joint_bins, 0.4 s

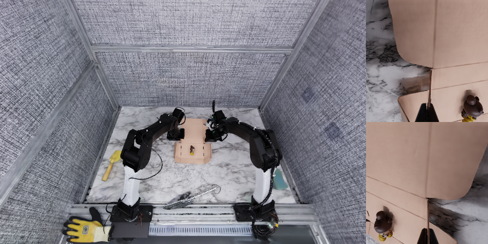R joints 19 118 85 -41 -22 15, 400 -97 56, 12 43 -89, 16 -90 -41, 3. L joints -27 121 95 -50 7 -23, 400 78 68, 16 -22 -96, -11 -97 20, 2. Camera -129 60 881, 64 -1 -77, 0 -100 1

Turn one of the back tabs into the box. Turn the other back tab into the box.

135 104 81 183 142 129 0 119 102 77 181 108 125 1
